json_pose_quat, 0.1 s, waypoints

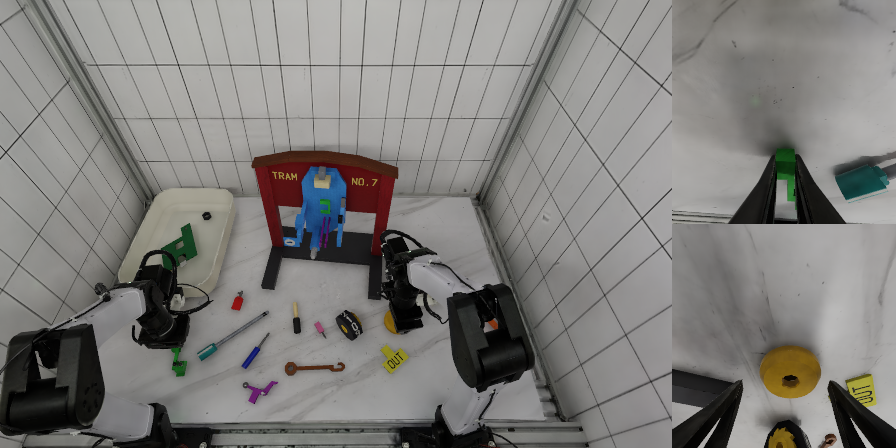R 288 -227 31, 2 0 -100, -98 -20 -1, 87. L 219 335 15, 0 2 -100, 7 -100 -2, 17. Camera -120 -62 880, 64 0 -76, 0 -100 0
{"right": {"position": [0.288, -0.227, 0.031], "rotation": [0.003, -0.774, 0.633, -0.007], "gripper": 0.087}, "left": {"position": [0.219, 0.335, 0.015], "rotation": [0.010, -0.999, -0.035, 0.001], "gripper": 0.017}}

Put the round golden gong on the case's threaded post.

{"right": {"position": [0.283, -0.228, 0.023], "rotation": [0.000, -0.777, 0.630, -0.003]}, "left": {"position": [0.219, 0.336, 0.015], "rotation": [0.014, -0.999, -0.040, 0.000], "gripper": 0.000}}
